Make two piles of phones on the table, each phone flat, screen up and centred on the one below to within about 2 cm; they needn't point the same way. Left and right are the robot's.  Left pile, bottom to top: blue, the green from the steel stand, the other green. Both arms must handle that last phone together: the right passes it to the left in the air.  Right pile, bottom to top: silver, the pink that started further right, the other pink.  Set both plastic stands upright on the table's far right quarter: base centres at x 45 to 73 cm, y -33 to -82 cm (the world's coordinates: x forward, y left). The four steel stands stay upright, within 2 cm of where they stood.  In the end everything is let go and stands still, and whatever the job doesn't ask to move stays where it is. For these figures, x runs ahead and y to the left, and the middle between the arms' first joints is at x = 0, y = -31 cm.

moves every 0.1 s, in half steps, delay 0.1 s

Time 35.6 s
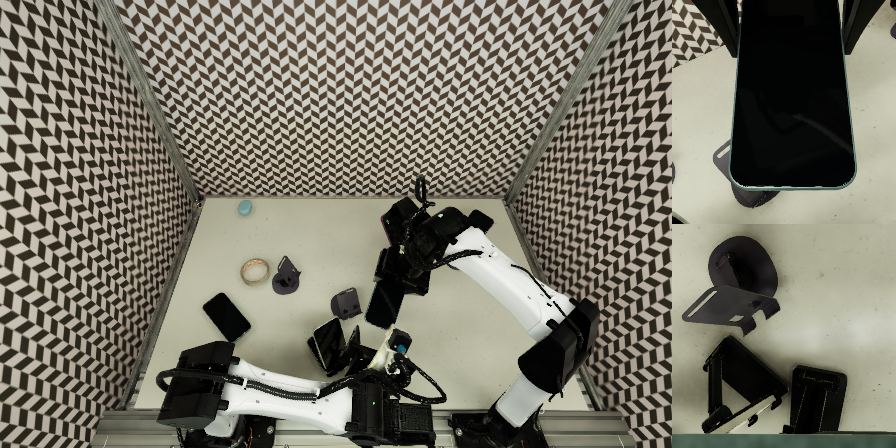C551 R531677345474596506592527471071 L521676314516535592591530472093

L509504520501502497500
L511508534
L509514545501502497500
L512510553
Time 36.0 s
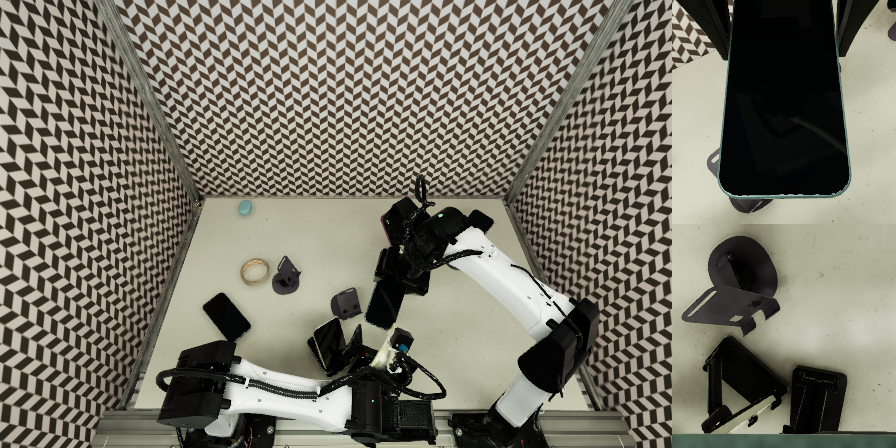C551 R531677345474596506592527471071 L522678316517535592591531472093

L516506552500504493500
L523506547499506491500
L522508543496508491500
L524504535496508491500
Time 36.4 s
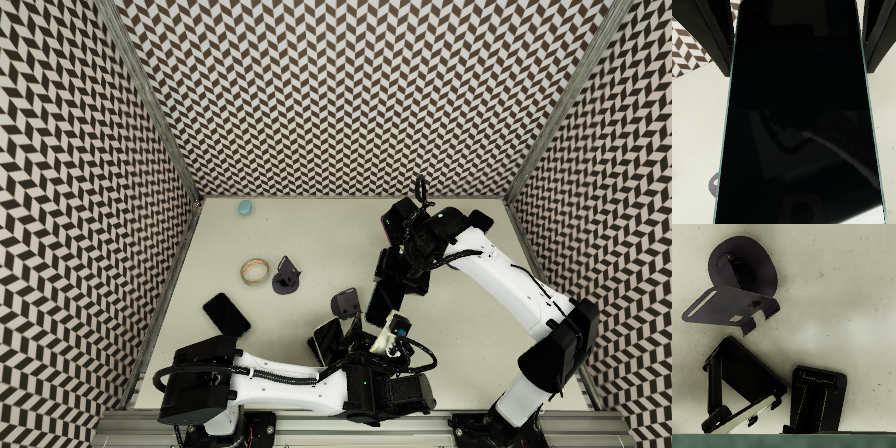C551 R531677345474596506592527471071 L522680324515532594591532475093

L522502529494508492500
L519502521495508493500
L514506517494508495500
L512510514495508496500
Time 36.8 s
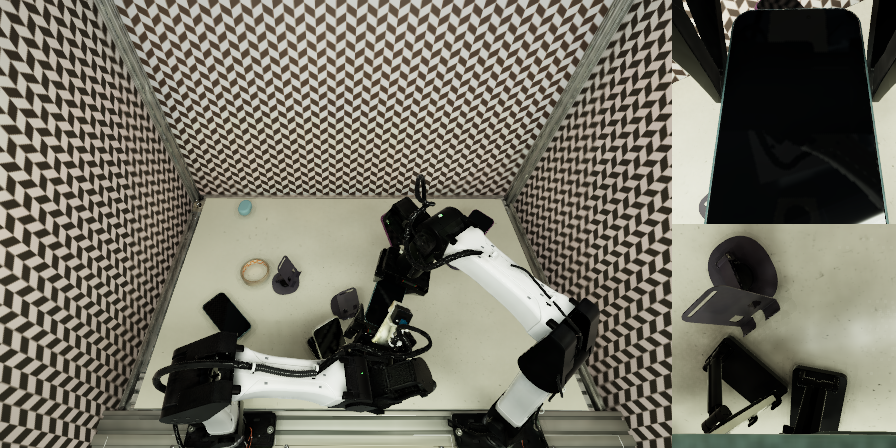C551 R531677345474596506592527471071 L524679328516531594592530475093

L510510510493508497500
L510510508495506496500
L511508505494506495500
L508508504494506495500
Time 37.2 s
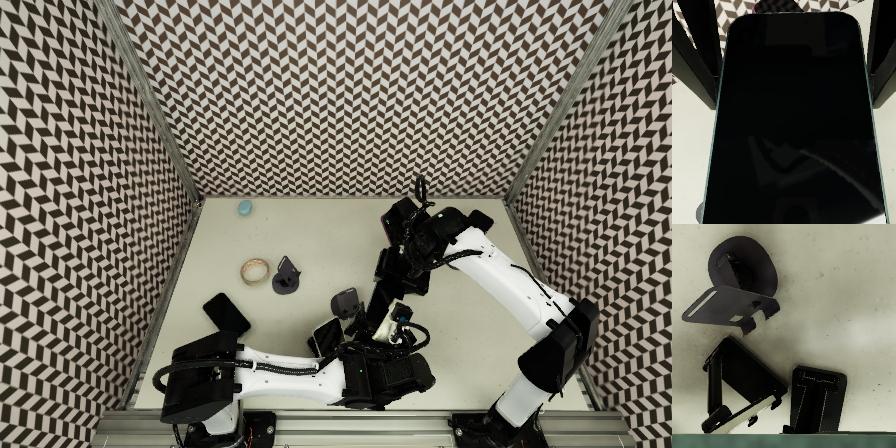C551 R531677345474596506592527471071 L525680330516531594592530474093

L508510504493506497500
L507510503493506497500
L506508501496504498500
L504504499496504498463
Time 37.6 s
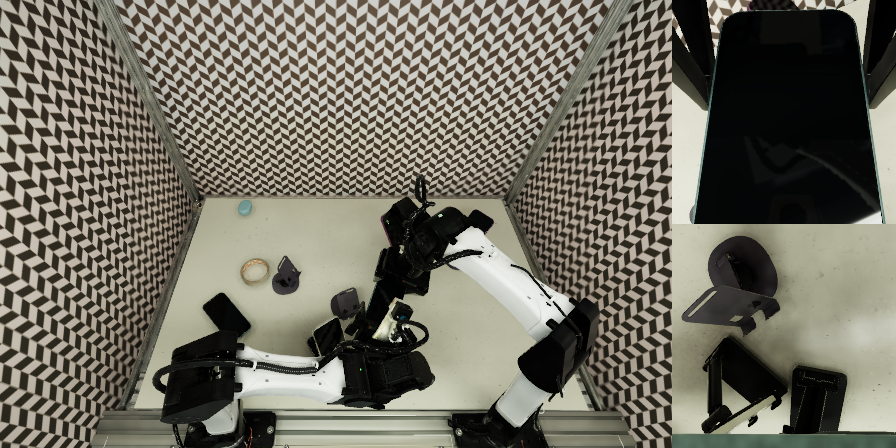C551 R531677345474596506592527471071 L525680330518533593592529472093

L503500501499502498463
L501498502499502498480
L502498499499502498486
L500498500499500498486
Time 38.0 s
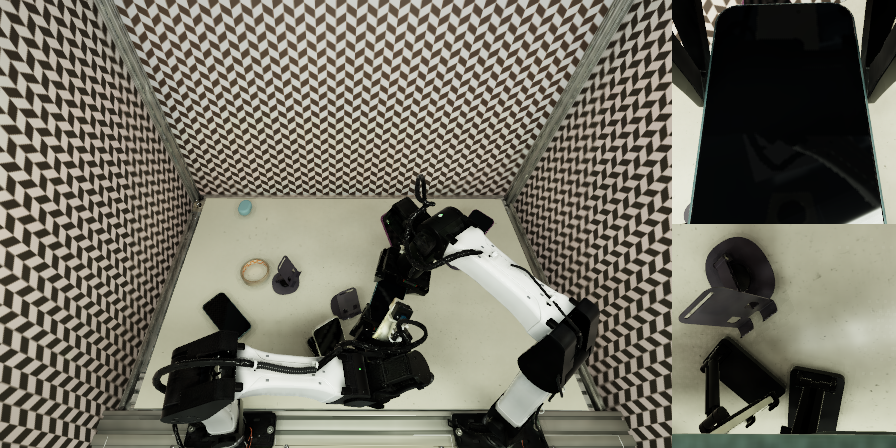C551 R532678345474597506592526471071 L526681330519533592591529471071

L500498500499500498486
hold
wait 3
R497498499498500501524
R498498501498500501524
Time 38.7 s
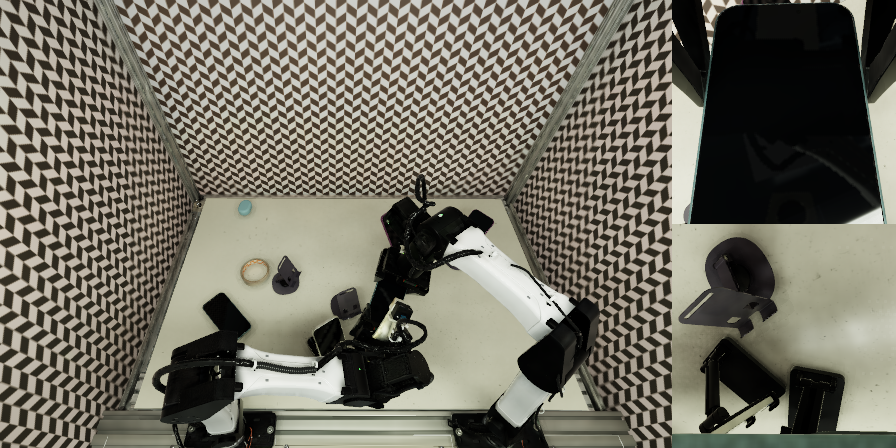C551 R532678345474596506592526471074 L526681330519534592591529471071

R498498501498500501518
L497490502
L495488503506496498490
L495488503505496497490
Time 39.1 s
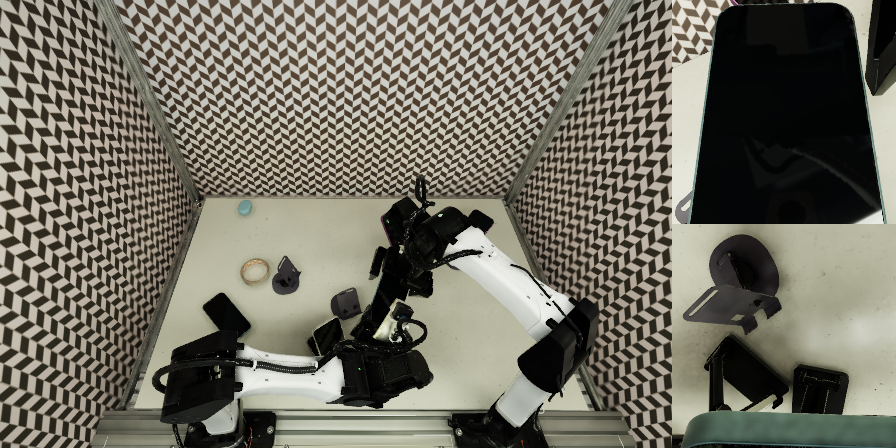C551 R531677345473596505592527471093 L526682330520536591590529468071

L497488502505496497490
L497490502505496497490
R507488495 L497490502505496497490
R509480496 L497490502
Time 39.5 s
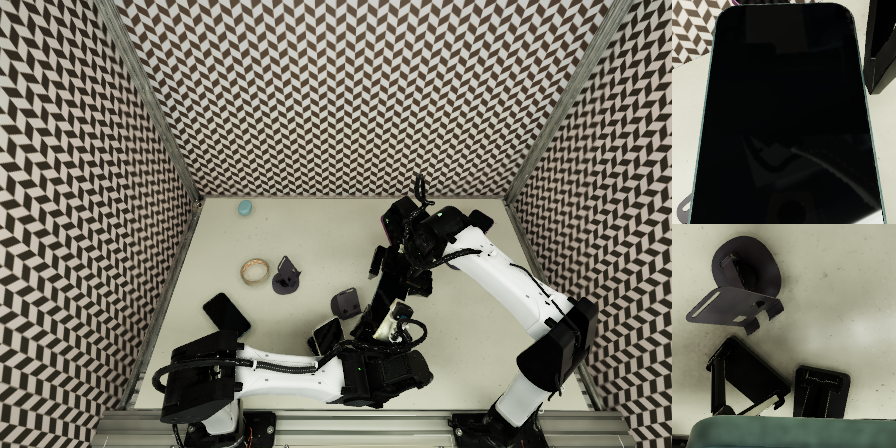C551 R531677345473596505592527471093 L526682330520535591591529469071

R515462494 L498492501
R523450494 L498496501
R539456490
R553470485
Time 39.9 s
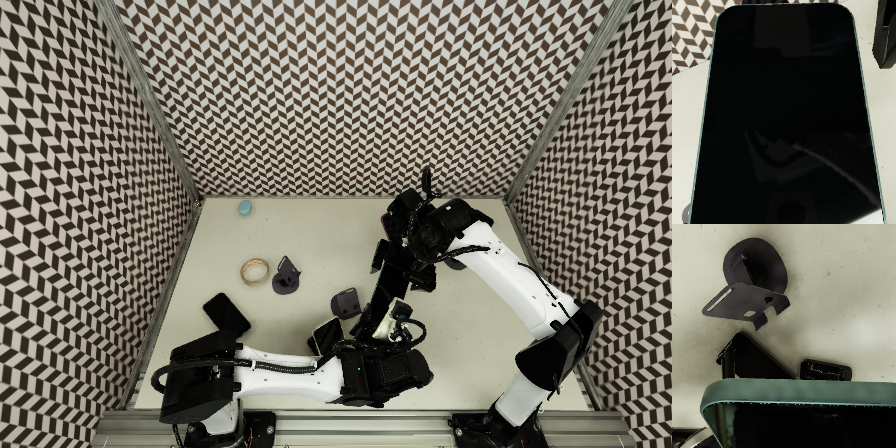C551 R532670346472596507591529471093 L526681330519533592592528471071

R550480463495496496500 L499506496498500504490
R536472443498494497500 L499508491495498503490
R523468438500494500500 L492510481490494507490
R517474440 L489512476486490507490
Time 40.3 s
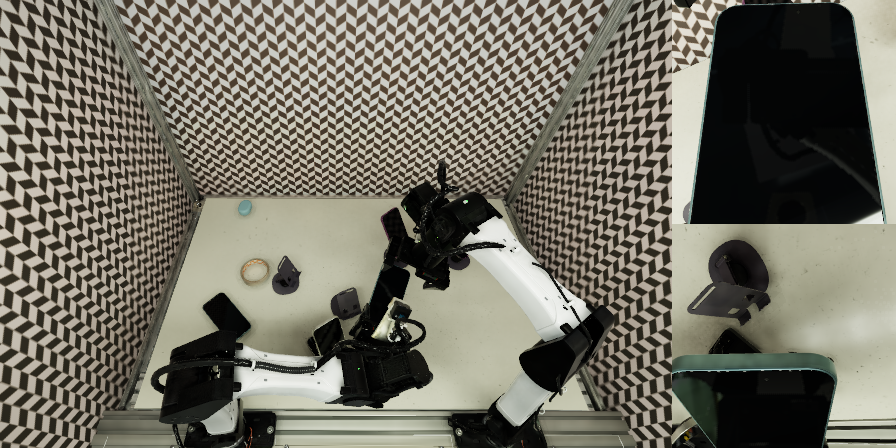C551 R538667344473596506591527469093 L525681330518534592592528472071

R512490458 L486508466481486508490
R510502472 L477516460479482512490
R506506481 L454520459477476516490
R506506484 L432518457476472519490
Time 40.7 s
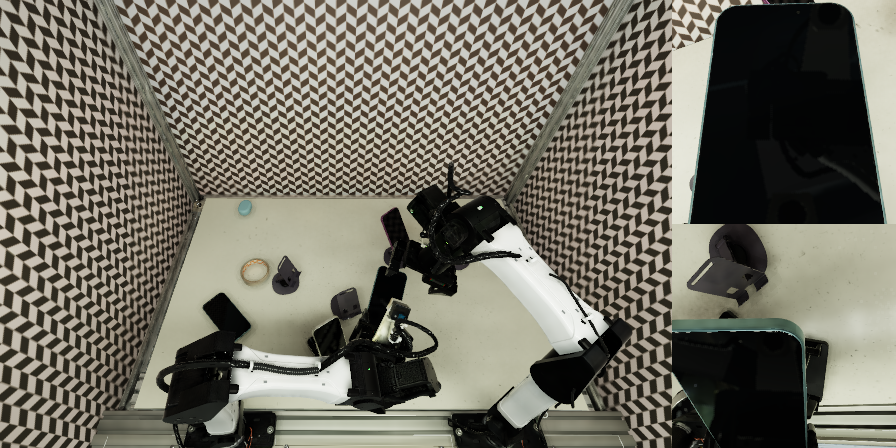C551 R539664340473596506591528471093 L524679326513541590594523476071

R506504484 L397500464476466514490
R505502487 L372484466476462511490
R503496491 L348474481478460508490
R501496494 L333458491484458501490
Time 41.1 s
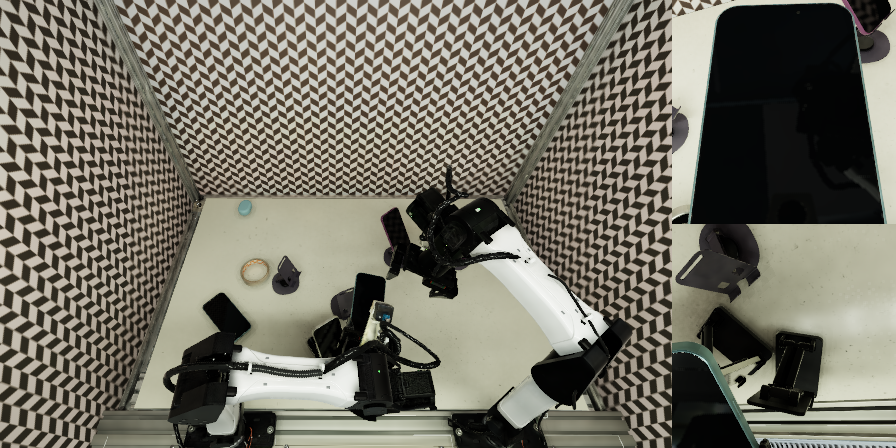C551 R539665338474596505592527471093 L513677322499548587597521489071

L323460508488458496490
L318480521488456501490
R494504499503498498500 L319514533487456506490
R491506497508496497500 L332532535487458509490
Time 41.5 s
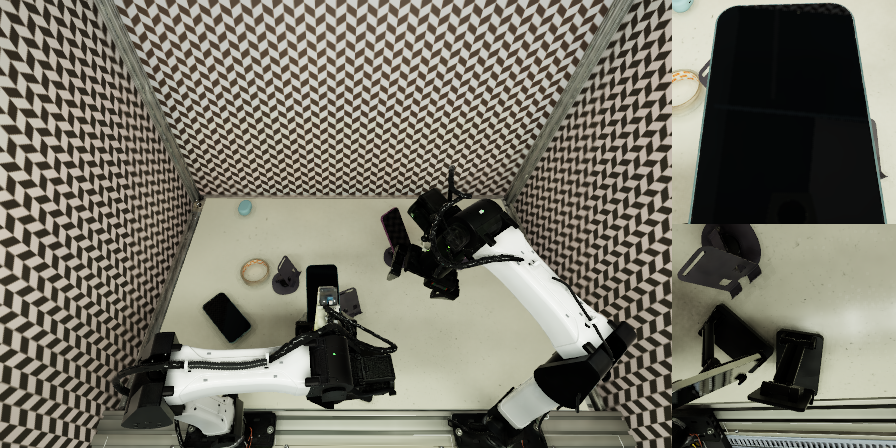C551 R539664337473596505592527471093 L489669324488552585599507510071

R476512490517488496500 L344552535486462507490
R463514489528482495500 L360562536485464503490
R450516488538476496500 L374576536484468501490
R441518492545476495500 L388586536483470500490
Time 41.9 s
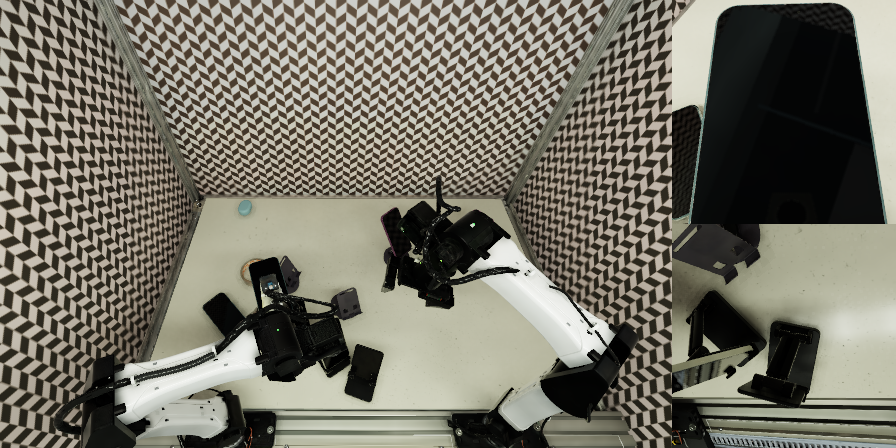C551 R536667332476597507595525481093 L462675332468554578593502537071

R438518499551476496500 L405600531482474498490
R436518503554476497500 L417610531482476495490
R436518505556478500500 L428618530483478492490
R433516505557478502500 L436620530486480490490
